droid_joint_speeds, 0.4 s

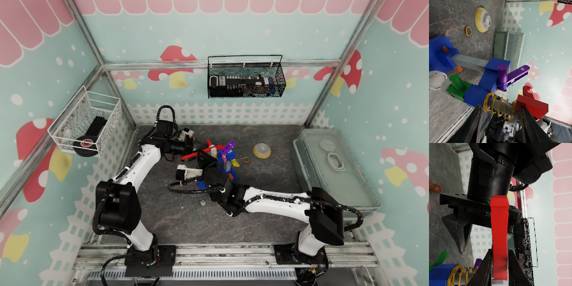R joints 67 97 68 23 46 -77, 303 98 296, 93 36 -5, 10 -11 99, 17. L joints -11 95 78 -36 64 -45, 356 90 248, 12 -93 -35, 12 -33 94, 45. Camera -115 47 883, 63 -1 -78, -1 -100 0

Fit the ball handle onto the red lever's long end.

[0.00, 0.00, 0.00, 0.00, 0.00, 0.00, 0.94, 0.12, 0.12, 0.20, -0.43, -0.09, 0.42, 0.52]
